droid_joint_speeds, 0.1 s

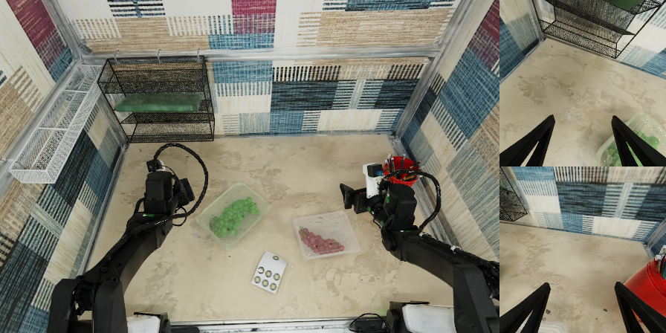R joints 1 74 25 31 -11 -4, 381 -269 158, 93 19 -32, 21 -98 2, 89. L joints -6 74 42 -1 -8 -21, 388 290 164, 82 7 -57, 22 -95 21, 80. Camera -113 65 878, 63 -1 -78, -3 -100 -2

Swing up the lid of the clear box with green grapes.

[0.34, 0.42, 0.71, -0.91, -0.61, -0.73, 0.07, 0.02, 0.37, 0.70, -1.20, 0.21, -1.30, 0.20]
